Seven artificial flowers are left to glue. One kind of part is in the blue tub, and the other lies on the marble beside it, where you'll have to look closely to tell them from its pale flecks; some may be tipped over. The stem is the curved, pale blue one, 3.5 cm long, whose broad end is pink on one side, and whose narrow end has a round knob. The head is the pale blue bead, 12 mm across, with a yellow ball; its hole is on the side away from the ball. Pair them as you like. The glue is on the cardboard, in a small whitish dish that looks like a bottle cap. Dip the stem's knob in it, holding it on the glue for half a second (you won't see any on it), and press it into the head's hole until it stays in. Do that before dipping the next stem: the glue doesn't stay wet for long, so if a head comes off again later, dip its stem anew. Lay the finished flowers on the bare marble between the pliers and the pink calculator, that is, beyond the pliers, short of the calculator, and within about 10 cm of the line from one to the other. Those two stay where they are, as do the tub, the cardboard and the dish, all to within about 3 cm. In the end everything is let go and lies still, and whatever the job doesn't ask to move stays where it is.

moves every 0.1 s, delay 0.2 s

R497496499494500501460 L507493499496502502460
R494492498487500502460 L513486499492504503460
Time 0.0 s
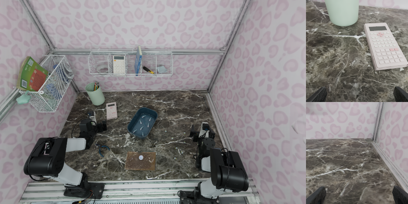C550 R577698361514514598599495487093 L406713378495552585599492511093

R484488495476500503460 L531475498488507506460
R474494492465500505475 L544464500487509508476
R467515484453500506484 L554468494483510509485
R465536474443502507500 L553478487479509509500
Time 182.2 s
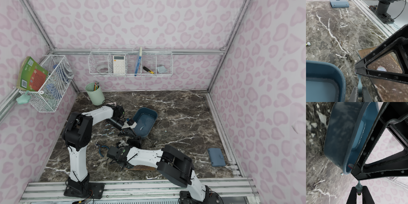C550 R482701344527543586487413548009 L476704346579544458461484409008

R457504494498494521491 L525470490495501485493
R457504495498494521491 L524471490495501485493
R458503495499494521491 L524471490495501485493
R469503496499495515491 L517479493496501489493
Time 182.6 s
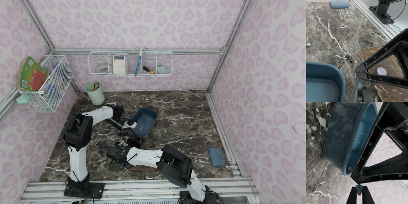C550 R481701344527543586488413548009 L476704346579544458461484409008

R481502497500497509491 L511486496497500493493
R492501498500498504491 L505494498498500497493
R502500499500500498491 L499501500499500501493
hold
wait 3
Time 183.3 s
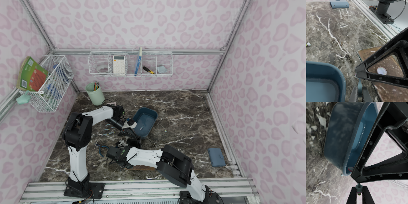C550 R482701344527543586487413548009 L476704346579544458461484409008

R499500498500499500491 L500499500
R499499498500499501491 L499499500
R495500498500499503491 L502496499498500499493
R492501499500499504491 L505494498498500497493
R485502498500498508491 L510489497498500494493
R477503498499497512491 L515484496498501491493
R470503497499496516491 L519479494497501489493
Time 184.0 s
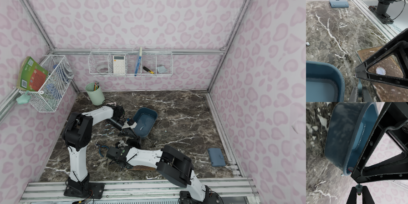C550 R481700343527543586487413548009 L476704345579544457461482410008

R463504496498495519491 L523474492497501486493
R455504495498494523491 L526468491496501483493
R447503495498493527491 L530463489495502481493
R448503495498493527491 L530464489495502481493
R448503495498493526491 L530464489495502481493
R458503496499494521491 L525470492496501484493
R468503497499495517491 L520477494497501488493
R477502498499497512491 L515483496498500491493
R486501499500498508491 L510489498499500494493
R494500500500499503491 L505495500499500497493
R503500500500500499491 L500501502500500500493
R502500500
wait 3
R501500500500500500514
R501500500500500500514
R501501500500500500512
hold
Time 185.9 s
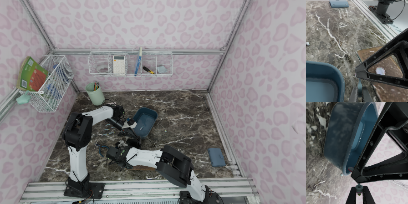C550 R481700343527543586487413547022 L476703345579544457461482410008

L500502501
L500502501
R502500499 L500502501
R503500499
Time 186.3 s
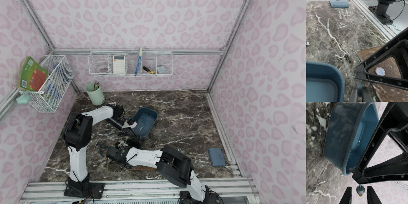C550 R481700343527543586487413547022 L476703345579544457461482410008

R507498498 L497501502
R511496497 L495500503
R517493498497503508500 L482500508501497504493
R523491499493506515500 L468500513502494509493
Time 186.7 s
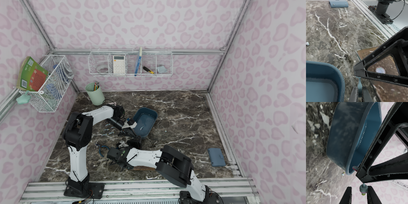C550 R482702343527543586486413547022 L476704345579544457460482410008

R529493504488510524500 L450503522504491514493
R533495510485514531500 L439505524505490518493
R534500514483518534500 L434506524506490520493
R530505514482519535500 L432507523507490520493
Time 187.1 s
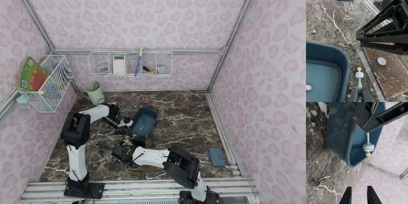C550 R490701343527551582499415553023 L467706351579549463469479407008

R526509514481520535500 L432507522507490520493
R525511512480520534500 L432508522508490520493
R524510512480522532500 L433509522508489520493
R521507512480523531500 L433510523508489520493
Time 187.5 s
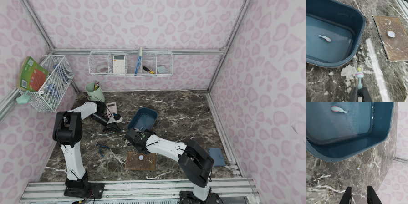C550 R504703351524573564541433562023 L444710361573564477488479403008

R518503514480525530500 L433512526509488520493
R515502516480526529500 L433514529510486520493
R515507515478527526500 L434520529510484519493
R516513511475528524500 L434525529510482519493
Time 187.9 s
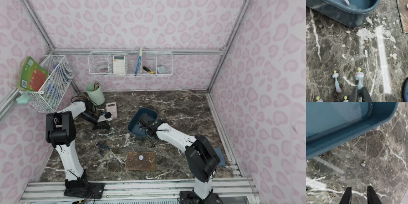C550 R513704357518587546569455557023 L426714366566574488502483401008

R515513507474529521500 L449526523509483517493
R514510506473530520500 L464528515506485514493
R506505499480521515500 L480520508504490510493
R500503491486512510500 L487509508503494508493
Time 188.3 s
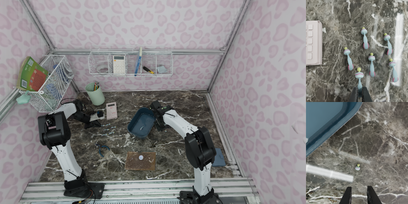C550 R522707366508597521592484536023 L407721374554584506522493403008

R495501485491505506500 L491502507503496506493
R491499488494501505500 L493500504502497505493
R492498493496500504500 L494500502501498504493
R492498495497500503500 L495500501501498504493
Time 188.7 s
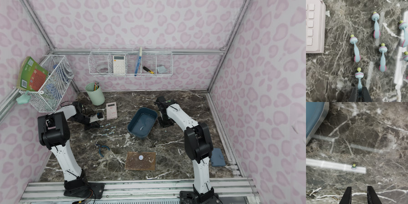C550 R524709366505599511596492526023 L406724375551585510525496403008

R493497497498500502500 L496499500501498503493
R495498499 L497499499
R497500500 L498498499
R500502500 L499498500
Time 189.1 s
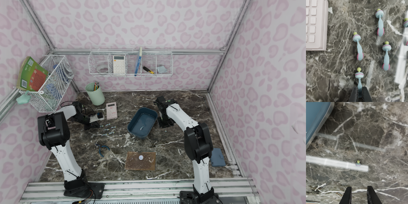C550 R522707365502600509596495526023 L405724376549586511526497404008

R501502501
hold
hold
hold
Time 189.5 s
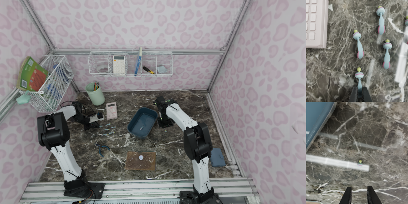C550 R522708364502600508596496526023 L404724375548587511527498404008

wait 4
R501494501499503501506 L501500500500500500514
R502488502497506502506 L501500500500500500514
R503500502495508503500 L500499500500500500512
R504514498493508503500
R507526494491508502500 L499499499
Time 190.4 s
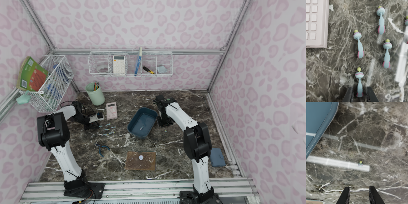C550 R521705367501600509597497524028 L404724375548587512527498404021

R507527494492508501500 L500498499
R505519494494506501500 L500499499
R503515496497504501500 L500495499
R503512497498503501500 L499492499
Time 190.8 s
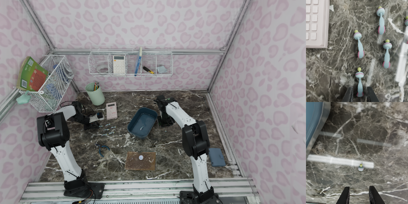C550 R522711366500600502598500518028 L404723376548587512527498404021

R503513497498503501500 L498490499
R503513498498502501500 L498488500
R504514498498502500500 L497487501
R504514497498502500500 L496486502
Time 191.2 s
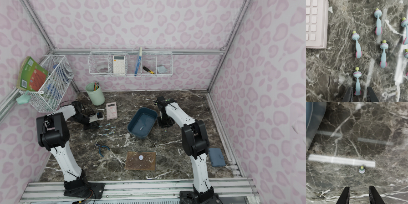C550 R522713366499600502599500517028 L404722375548587511527497404021

R504513497498502500500 L496487502
R504510497498502500500 L496490502
R504508498 L496493501
R504508497 L497495501
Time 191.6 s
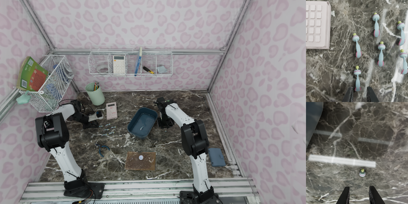C550 R522715366499600501599500516028 L404719375548587511527497404021

R504507497 L497496502
R504507497 L497496503
R504506497 L497496503
R502504498 L497496503
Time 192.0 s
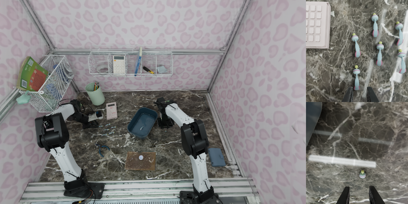C550 R522716366499600501599500516028 L404719374548587510527497404021

R501502499 L498498502
hold
hold
hold
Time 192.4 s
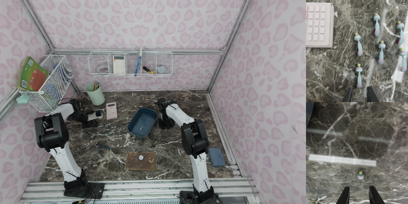C550 R523717365499600500599501515028 L403718375548587511527498404021

R501505500
R502509500
R503512501
R502511502
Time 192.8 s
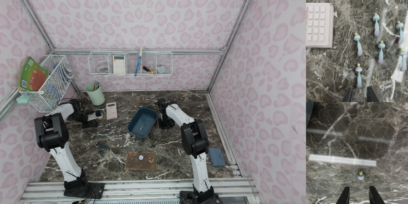C550 R523718365499600500599501515028 L403718375548587511527498404021

R501510503
R500509503
R499509502
R499507502
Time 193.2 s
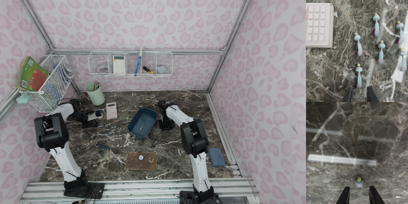C550 R524722365500600499599501514028 L403718375548587511527498404021

R500506502
R500503502
R500501502
R500500501
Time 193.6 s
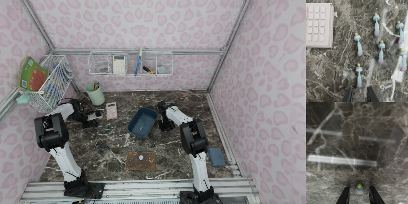C550 R524724365499600499599501514028 L403718375548587511527498404021

hold
hold
R500500500500500500472
R500500500500500500472
R500500500500500500488
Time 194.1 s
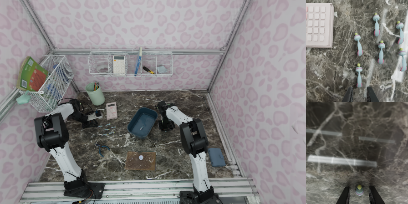C550 R524724365499600500599501514020 L403718375548587511527498404021

R500500500500500500491
R500500500500500500491
R500500500500500500491
R500493500
R500485500
R500476500
R499467501
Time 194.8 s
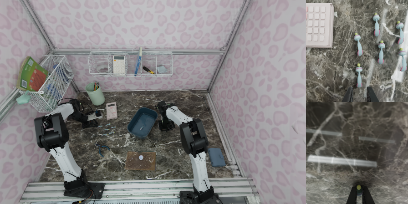C550 R524724365500600499599501514009 L403718375548587511527498404021

R501471502501510501491
R503478500501521500491
R507486498501532500491
R509487499501540500491
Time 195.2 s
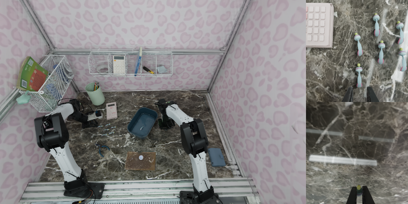C550 R524720366500600499600501508009 L403718375548587511527498404021

R511489500502544500491
R512491499502546500491
R512492498502547500491
R510491500504547500491
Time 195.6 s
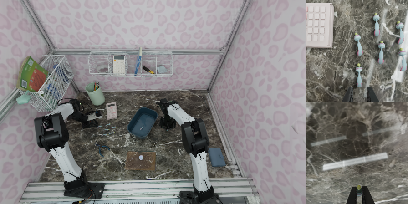C550 R526720365500600498597499476009 L403718375548587511527498404021

R509490503505547500491
R509490504506548500491
R509493505506548500491
R509496504505548500491
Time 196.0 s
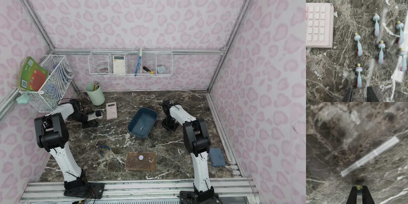C550 R530723364500600496574497432009 L403718375548587511527498404021

R506497505505540500491
R505499504505532500491
R504499504504521499491
R503499503503513499491
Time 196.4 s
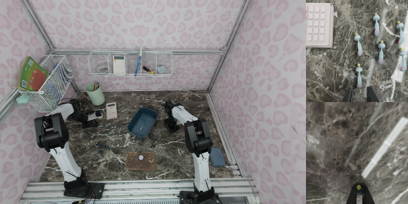C550 R532724364499600497545498411009 L403718375548587511527498404021

R503499503502508498491
R503499503502505498491
R503499503502503498491
R503499503502502498491
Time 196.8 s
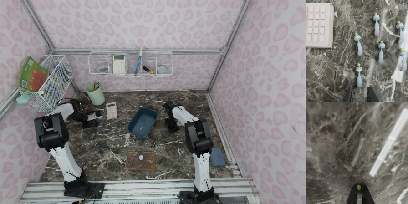C550 R532724364499600498533499406009 L403718375548587511527498404021

R503499503502501499491
R503499503
R503499502502501498520 L509492499499496501508
R503499502502500498520 L518484499498491502508
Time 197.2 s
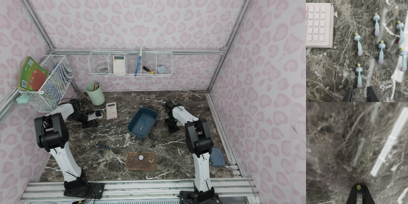C550 R532724364499600499532499405009 L403718375548587511527498404021

R504491501501500498517 L536475498498486503505
R503481500 L552468496498483504500
R502472501 L561469495498480504500
R501463501 L561474496498477504500
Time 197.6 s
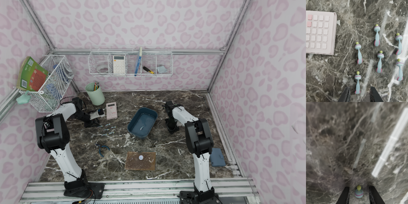C550 R532725365500600500531500405029 L413713375545588513534497406029

R500464500501492500500 L558481497497475503500
R501469496500484501500 L556485498497474503500
R501473494499472502500 L556487500498474503500
R501474496500463502500 L557488500499473503500
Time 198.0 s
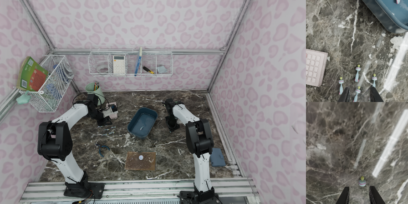C550 R533719366500600500534500406029 L435705373540590517547496412029

R499474498500457503500 L557489502500473503500
R497475498501454504500 L557488505503473503500
R496476498501452505500 L557492510505472502500
R496477497501451506500 L558502512504472502500
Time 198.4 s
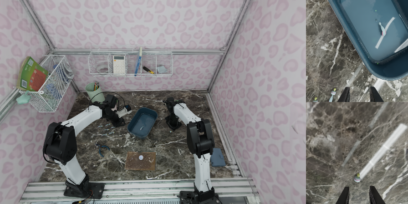C550 R534717366500600499559499420029 L454704370534592519560494420029

R496478498501451506500 L552522511503472502500
R495478499502451507500 L546533511503473501500
R495478499502450507500 L527531512504478501500
R494479499503450507500 L513523514505484500500
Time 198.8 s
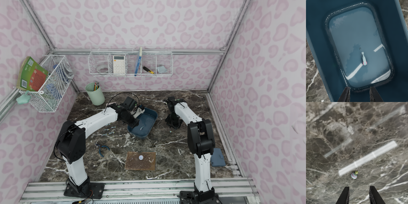C550 R535715366498600497590501457029 L476708369527593525576496435029

R494479499503450507500 L504512515507489499500
R494480499503450508500 L500508514507492499500
R494481500504450508500 L499510509505494500500
R493481500504450509500 L498511506503496501500
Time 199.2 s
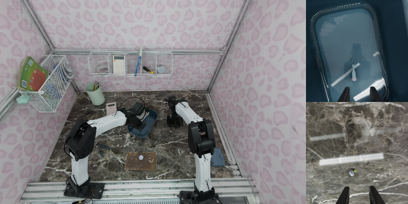C550 R535715365497600496600503495029 L481714370524592529582497442029

R493482500504451509500 L497509505503497502500
R492483500505451509500 L496508504502497502500
R492484500505450509500 L496508503502497502500
R492485500505450509500 L496508502502497502500
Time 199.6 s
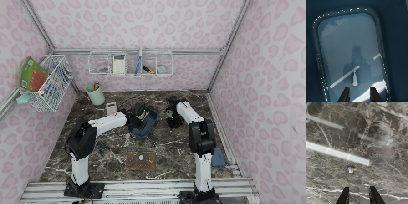C550 R536715366494600495590508543029 L482714371525592531583497444029

R491486500505450509500 L496507502502498502500
R491487499505451510500 L496506502502498502500
R491489499505451510500 L498504503
R491491499506451510500 L499501502
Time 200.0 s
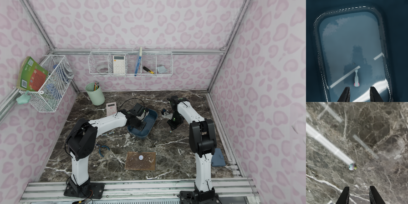C550 R536715366493600494567509574029 L481716372523592532584498445029

R491494499506451510500
R491496498506450510500
R491498498506450510500
R491501498506450510500
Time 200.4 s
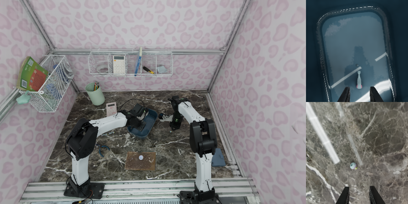C550 R537715366491599494528509596029 L480716372522591534584500446029

R490502497505457510500
R490502497504464509500
R490499497502475508500
R490497497501484507500
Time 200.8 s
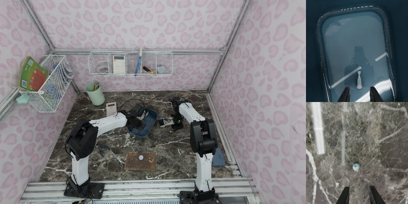C550 R537718367489599494483504598029 L480717372522591534584500446029

R490496496499490506500
R491496495499494506500
R491496495498496506500
R491496495498497506500
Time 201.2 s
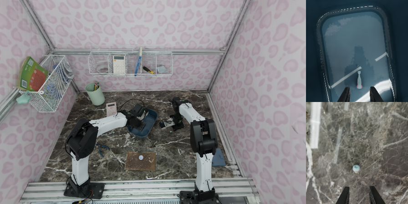C550 R537718367489599495472502596029 L480717372522591534584500446029

R492496495498498505500
R495496495498499503500
R497496496
R499497498
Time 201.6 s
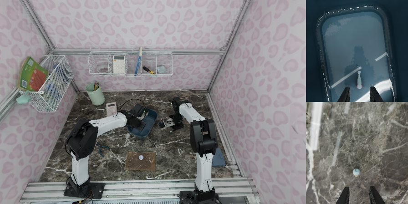C550 R535718366484599493469501595029 L480717372522591534584500446029

R500497499
R500497501
R500497502
R500497503
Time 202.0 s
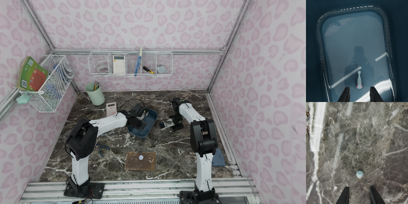C550 R534718365484598491469503595029 L480717372522591534584500446029

R500498503
R500499502
hold
hold
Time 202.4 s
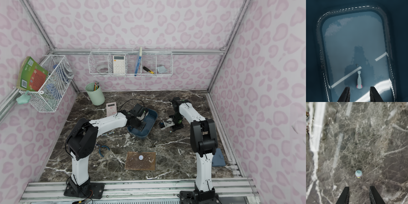C550 R534718366483598492469502595029 L480717372522591534584500446029

R499505500500500503500 L500506499
R497509499499500505500 L499510499
R496512498498500507500 L499513499
R496514497498500507500 L501511502
R497514497498500506500 L503507504
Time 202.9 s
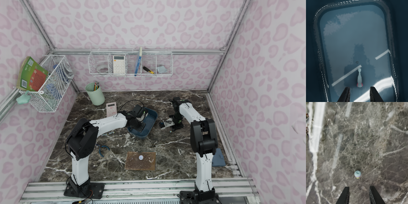C550 R534718366481598492469501595029 L479719371521592532584500446029

R497516497497500507500 L504506505
R497517498496500509500 L504508505
R498519497495501511500 L504511504
R499521496495500509500 L503512504
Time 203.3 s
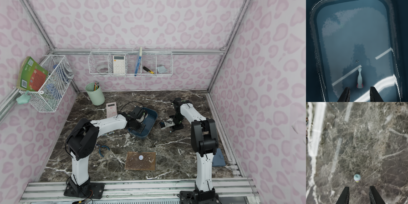C550 R533718366475597492470500595029 L479721371522592533584500446029

R498521495496500506500 L503512504
R497518495496499504500 L503510503
R496516495497499503500 L503508503
R497515496497499502500 L502507503
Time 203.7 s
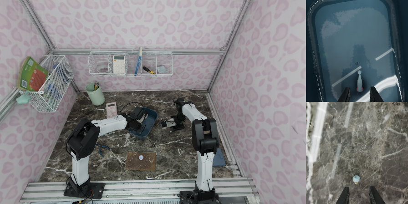C550 R533720366469595491471500596029 L479722371522591534584500446029

R498514496497499501500 L502507503
R498515495497499501500 L502507503
R499514495497499501500 L502506502
R499513495497500501500 L501503501
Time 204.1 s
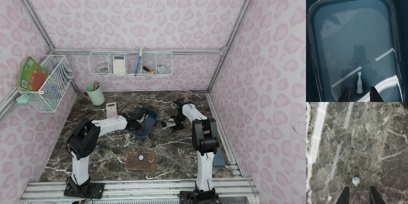C550 R533721366469594491471499596029 L479723371522591534584500446029

R499508497
R499503499
hold
hold
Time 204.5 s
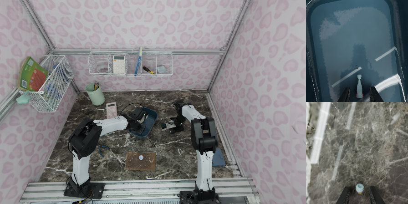C550 R533724365468594488470502595029 L480724372522591534584500446029

hold
hold
R500499500500500500471 L500500500499500500471
R500499500500500500471 L500499500499500500471
